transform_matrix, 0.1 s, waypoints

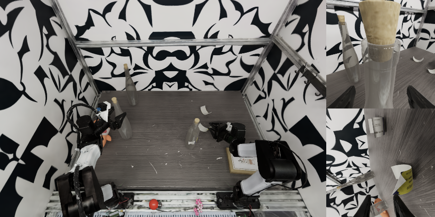R 379 -231 84, 78 49 -39, -41 -7 -91, 31. L 370 289 248, 82 -56 -7, -56 -83 4, 72. Camera -129 54 887, 63 0 -78, 0 -100 -1
right matrix: 0.476 -0.410 0.778 0.379 -0.867 -0.070 0.494 -0.231 -0.148 -0.910 -0.388 0.084; gripper: 0.031
left matrix: 0.076 -0.562 0.823 0.370 -0.009 -0.826 -0.563 0.289 0.997 0.035 -0.068 0.248; gripper: 0.072

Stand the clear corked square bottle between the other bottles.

right matrix: 0.490 -0.355 0.796 0.362 -0.870 -0.135 0.475 -0.244 -0.061 -0.925 -0.375 0.128; gripper: 0.032
left matrix: 0.063 -0.558 0.828 0.323 -0.013 -0.830 -0.558 0.301 0.998 0.024 -0.060 0.261; gripper: 0.071
